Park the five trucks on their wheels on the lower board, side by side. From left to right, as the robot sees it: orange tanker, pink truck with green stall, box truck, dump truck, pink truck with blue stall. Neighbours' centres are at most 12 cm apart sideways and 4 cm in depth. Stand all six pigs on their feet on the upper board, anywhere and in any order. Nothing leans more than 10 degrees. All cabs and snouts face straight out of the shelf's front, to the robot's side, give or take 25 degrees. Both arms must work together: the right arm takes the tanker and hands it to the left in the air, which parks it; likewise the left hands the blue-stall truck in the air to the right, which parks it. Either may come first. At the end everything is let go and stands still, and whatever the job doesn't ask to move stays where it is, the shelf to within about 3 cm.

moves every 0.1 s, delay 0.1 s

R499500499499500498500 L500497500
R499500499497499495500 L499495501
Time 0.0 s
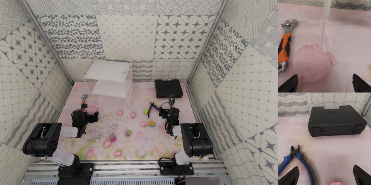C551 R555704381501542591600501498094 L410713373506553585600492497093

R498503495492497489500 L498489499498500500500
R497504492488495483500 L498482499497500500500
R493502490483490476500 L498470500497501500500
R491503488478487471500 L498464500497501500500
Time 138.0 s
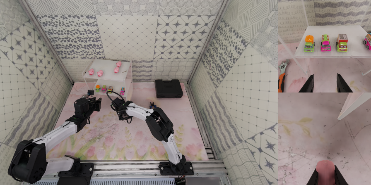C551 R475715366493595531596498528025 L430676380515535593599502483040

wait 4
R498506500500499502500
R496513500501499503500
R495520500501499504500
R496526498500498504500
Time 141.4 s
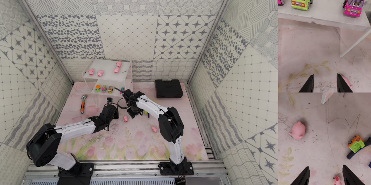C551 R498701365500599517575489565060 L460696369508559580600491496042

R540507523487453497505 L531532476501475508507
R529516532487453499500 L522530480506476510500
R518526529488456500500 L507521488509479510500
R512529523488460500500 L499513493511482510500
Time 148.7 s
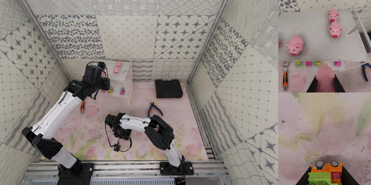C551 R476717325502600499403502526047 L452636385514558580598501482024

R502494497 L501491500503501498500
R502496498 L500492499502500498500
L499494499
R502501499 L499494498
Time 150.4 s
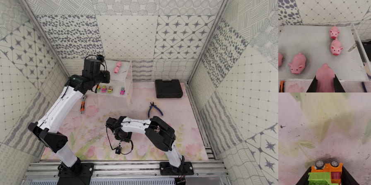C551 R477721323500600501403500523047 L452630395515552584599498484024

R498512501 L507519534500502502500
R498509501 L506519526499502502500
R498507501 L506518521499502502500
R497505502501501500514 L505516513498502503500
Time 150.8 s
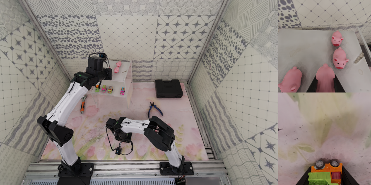C551 R477722323501600501403501523047 L453633404514551585599498484024

R497504502 L504515509498502503500
R497504502501500500515 L503514507498502503500
R497503502500500500505 L503515507497502503500
R497503502 L502516506497502503514
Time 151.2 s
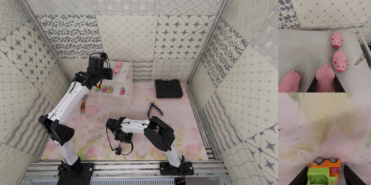C551 R477722323501600501403501523062 L453633405515551585599498484024

R497503502 L502517506497501504500
R497499501 L502517505497501504530
R497495501 L502518505496501504522
R498484501 L503518505496502504511
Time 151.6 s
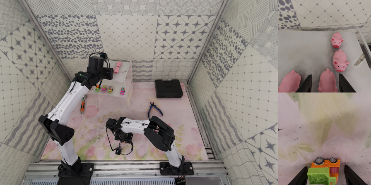C551 R477722323501600501403501523064 L453633405515551585599498484052

R498473501 L503518505496502504500
R501461500500501499500 L502517502496502504500
R503451498 L502515499496501504500
R512449505503516497500 L501513490495501504500
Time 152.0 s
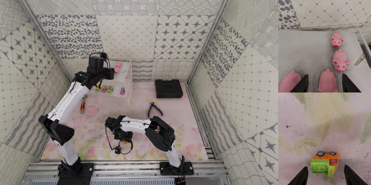C551 R477716323503600500403503523064 L453633405515551585599499484058

R521453511506530494500 L500512480494501505500
R528469515509544493500 L497505469493500505500
R530482516512551493500 L493495459494499505500
R530490515514554495500 L494491448493503504500
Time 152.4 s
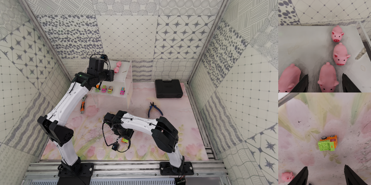C551 R480705324507600504411504546064 L453635401514555583599501483058

R528492514517555496500 L494496440490507505500
R526493511519554500500 L499525437482516508500
R523492510521554503500 L505552437476525510500
R522493509523553506500 L508574442473532511500
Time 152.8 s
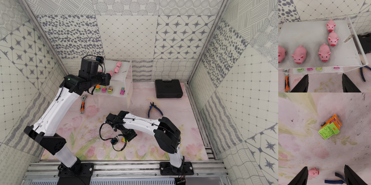C551 R488704326517598512444499583064 L451630384519559579597502476058

R518493509525552508500 L510581447474536509500
R516495509526552511500 L511576451479539505500
R515496510528552513500 L512569454484541500500
R516497512529553516500 L516564455489543494494
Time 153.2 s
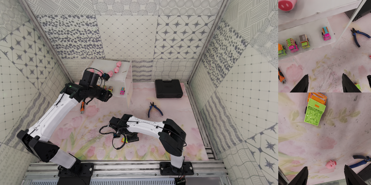C551 R496704327523595523488480597064 L452654369533579552585499447058

R515497513531552518500 L520561457493545490494
R515498514531552520500 L524560458498546485494
R514499515532551521500 L526557458502547481500
R515500516533551522500 L527554457507547476500
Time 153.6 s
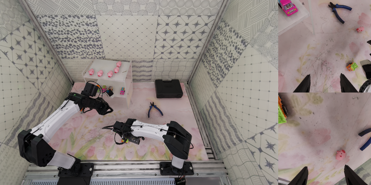C551 R503705328526590534536458583064 L455677356554581524558485420051

R515500517534550523500 L527550457511547472500
R516500517534550524500 L527548454513545469500
R516500518535549525500 L526549451514543468500
R518500519536548526500 L523544450514538469500
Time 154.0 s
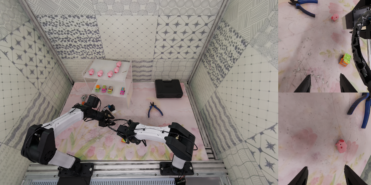C551 R510708330531584543574450545064 L460696343575566501517482403050

R520500520537548526500 L519536452514533470500
R522499521538547526500 L515522460512526474500
R522499522539547526500 L512514466509520478500
R523498522538544524500 L509505474505514484500
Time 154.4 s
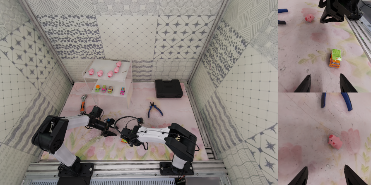C551 R517710332537577552591460495064 L464710331586549484485493401050

R522497521537541522500 L506502479501510488500
R518497519532533518500 L503500482498506492500
R516498516527527514500 L501500483495504494500
R511498513520518509500 L501501483494503496500
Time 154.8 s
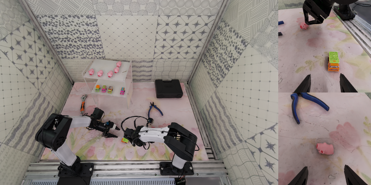C551 R524711336543570557587484453064 L466711330588543481477503403050

R508498511515512505500 L500501483493503497500
R505497510511507502500 L500502483492503497500
R504497509509505500500 L500502485492502498500
R504498509507503499500 L499502488493501499500
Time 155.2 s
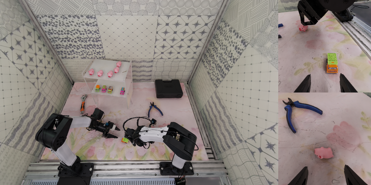C551 R525711337545567558582495443064 L466710328589540479476503403050

R504498508507503499500 L499501493496501500500
R503497507505502499500 L500500497
R502498504504501499500
R501499502
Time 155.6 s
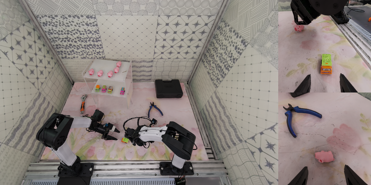C551 R526710339547564561580497441064 L466711325589538476475499403050

L500500502
L500500502
L500500502
L500500502
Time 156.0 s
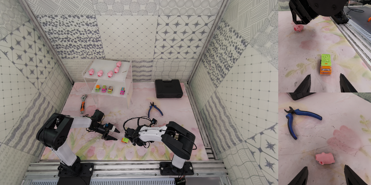C551 R526710339548563562580498440064 L466711325589538476474498403050

L500500502
L500500502
L500500502
L500500502
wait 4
R499506506500498502500 L507507505504498501500
R498512513502497504500 L514513509508497502500
R499523521504497506500 L522523507510497501500
R498529527506497507500 L527530505510496500500
R500528523504498504500 L521531501505496501500
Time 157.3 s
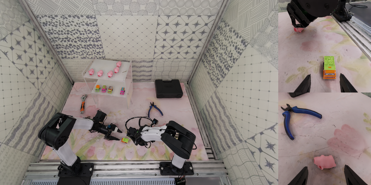C551 R528715342546563562581499441064 L470715325589540477473504404050

R501523517503498502500 L515527500501496501500
R500510511502498500500 L506515501499497502500
R501502505501499499500 L500510499497497502500
R500498504 L498504498498498502500
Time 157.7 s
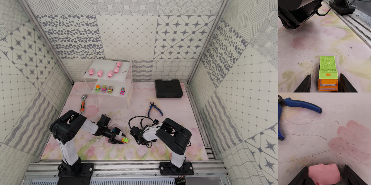C551 R531723345546564562581499442064 L475723323588541477473503404050

R500497503 L498502497
R500496503 L498501496498499501495
R500497503 L498501496498499500495
R500496503501501500486 L498500496498500500485
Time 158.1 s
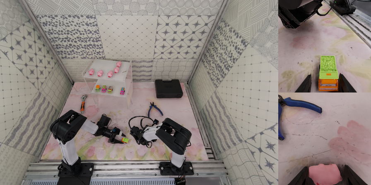C551 R531723345545564562581499442064 L475723323588541477474502404047

R500496503501501500486 L498500496498500500488
R500496503501501500475 L499499496498500500478
R499496503501500501483 L499499496499500499484
R498496502501500501491 L499498497499500499490
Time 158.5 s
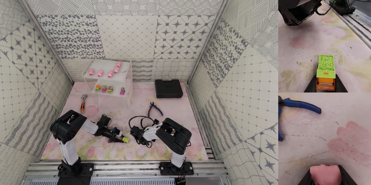C551 R531723345546563562581498441041 L475723323588542477474501404029

R498497502501500501494 L499498497499500499490
R497493502501500501494 L499495496499500499490
R498490501501500501495 L499491496
R499481501500500500505 L500483497498500500490
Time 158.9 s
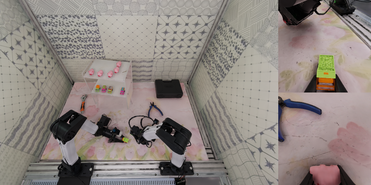C551 R531722345546563562581498441039 L475723323588541476474501404029

R500474500 L500474499
R500468494494499499500 L496465504496496503490
R502466488487499498500 L491459509495492506490
R494475477470494500500 L481461528496478514490
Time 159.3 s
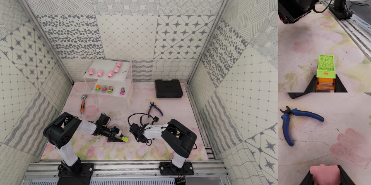C551 R530714346546564562581499441039 L474716322588541476474500403029

R486487467453491503500 L470468547498464522490
R479498468446487506500 L469468560502455521490
R474504471445485509500 L473465567507452518490
R472512476446482512500 L480459568510452511490
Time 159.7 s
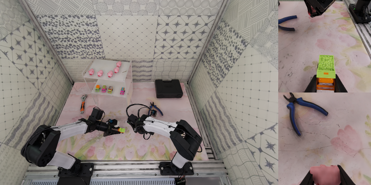C551 R524705344539582542585486450039 L468703334584554503503501400029

R469517479447480515500 L483453570513452506490
R468520481449479519500 L484447569514452500490
R465520483451478522500 L484441568515451495490
R466520482456478524500 L481439567515450490490
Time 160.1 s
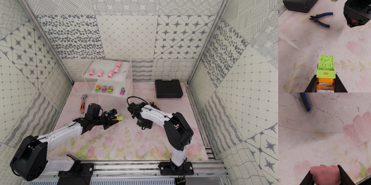C551 R516709344525597505593478472039 L464693350570560540542511410029

R467518482460480525500 L479438565515449487490
R472513480467483523500 L478442563514448483490
R474509481472487521500 L477445562514447481490
R480504482479491516500 L478461557512451481490
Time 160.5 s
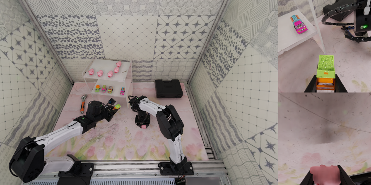C551 R509714343510596476599489494039 L461682365549551570576514436029

R484502484485495512500 L478474551510455483490
R489500486489497509500 L479482540509464486490
R491500488491499507500 L483482532509471488490
R492501490493500505500 L487477522510480490490
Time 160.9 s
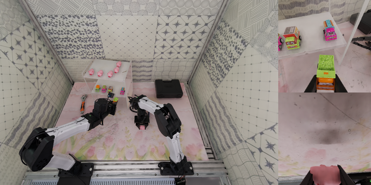C551 R507715341504594466600496502039 L457683377525547585594508467029

R493501491493501504500 L491474516510486492490
R494501492495501504500 L494473512510490494490
R495501494496501503500 L496475511509492495490
R497500496 L497476510509494495490
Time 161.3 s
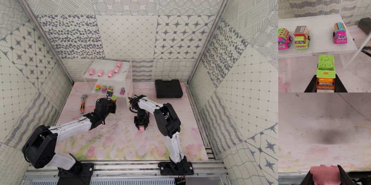C551 R505715339501593462600500502039 L456682379518545588597506477029

R499500498 L497477510508494495490
L497480509507495496490
L498486506505497497490
L499493503503498499490
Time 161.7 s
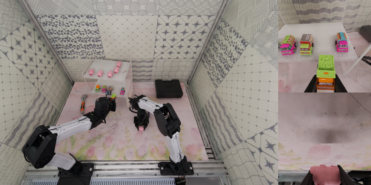C551 R504714339499592461600502502039 L455678381516539591598504481028

hold
hold
L501503499
L501503499
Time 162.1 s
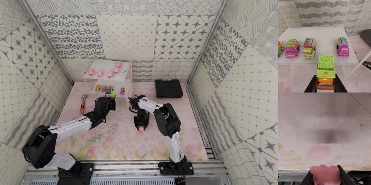C551 R504715339499592460600501501039 L455676382514536592598504483028

L501503499
L501503499
L500503499
L500503499
L500503499
L500503499
L500503499
L500503499
L500502499
L500502499
L500502499
L500502499
R501507500 L500502507499501499490
R501513501501500499500 L501501514499502498490
R502519503502499499500 L504499524500502497490
R501523507504499499500 L505492532503501496490
R500522508505499500500 L507488536505501496490
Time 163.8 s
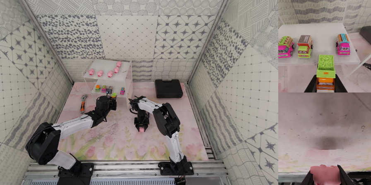C551 R506718338501591459600500502039 L456680385516540590598503481028

R500520509504499500500 L508488537506501496490
R499515507503499500500 L506492534505501497490
R499511506 L505494531505501498490
R499506504 L503495524504501499490
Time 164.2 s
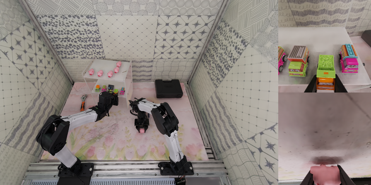C551 R506723338502592460600498502038 L458681395517539591598501481028

R500503504 L502494518504500499490
R499502504 L500494512503500500490
R498501504 L499494508
R497500504502500502514 L499495505
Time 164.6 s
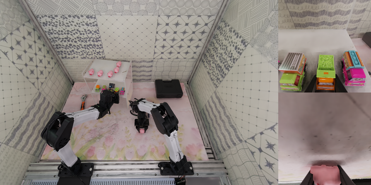C551 R506724338502592460600498502038 L458682399518537591598501481028

R497499504 L500495504
R496499504502500502520 L500495503502499500509
R496498504502500502512 L501496503
R496498504502500502507 L501496503502499500514
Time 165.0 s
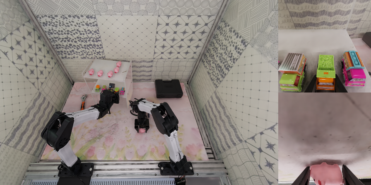C551 R506724338502592460600498502059 L458682400518537591598501481029

R495498504 L501496502501499500511
R495494504 L500496503501499500505
R496489504 L500496503
R496478504 L499497498
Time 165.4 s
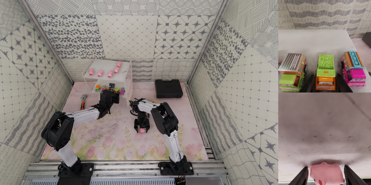C551 R506724338502592460600498502063 L459682400518537591598501481040

R497467503501500502500 L498497494
R499454500500500501500 L497496485501498501500
R501444497 L496495476
R517440483497497498500 L492494463499497501500
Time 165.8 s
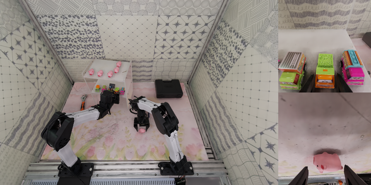C551 R506718339503591459600498502063 L459682398517537591598501481039

R532440470494495495500 L489493456499497501500
R546458461496493497500 L499500447496508503500
R553476457499492501500 L511508440493519505500
R554493458503495503500 L527519441491532507500
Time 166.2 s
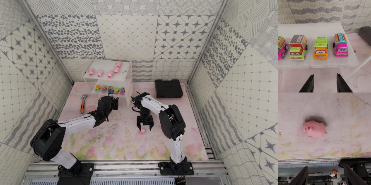C551 R514704332505590456600496505063 L459682384520539590597503477039

R548502466507499506500 L540526442490542510500
R537507475510501506500 L546532448491547511506
R530509480509502505500 L549534450491549511506
R518507490508501503500 L551531453493550509508
